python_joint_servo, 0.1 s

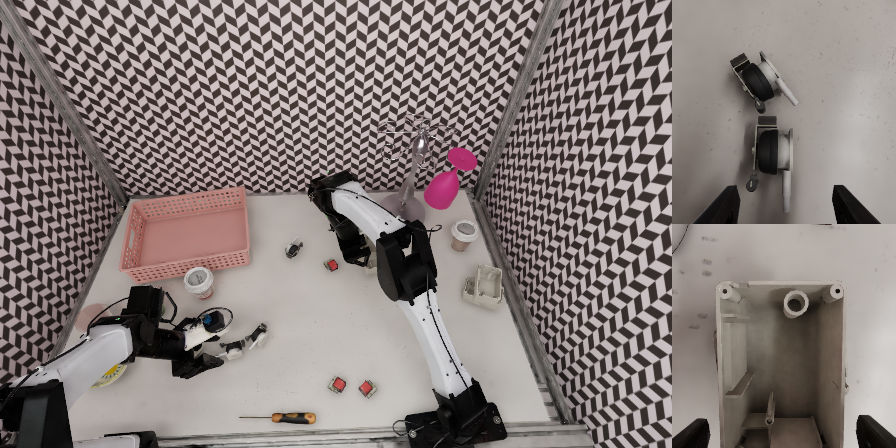R joints 23 140 130 -85 19 110, 436 -177 74, 3 -34 -94, -100 -7 -1, 89. L joints -4 76 34 -37 39 70, 212 184 61, 12 -64 -76, -98 -21 2, 55. Camera -147 -36 874, 64 -9 -76, -14 -99 0
right.servo_j([0.406, 2.445, 2.263, -1.488, 0.328, 1.918])
right.gripper.move(0.089)
left.servo_j([-0.075, 1.320, 0.598, -0.643, 0.675, 1.223])
left.gripper.move(0.055)

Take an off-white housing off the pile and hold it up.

left.servo_j([-0.068, 1.319, 0.593, -0.615, 0.692, 1.218])
left.gripper.move(0.054)
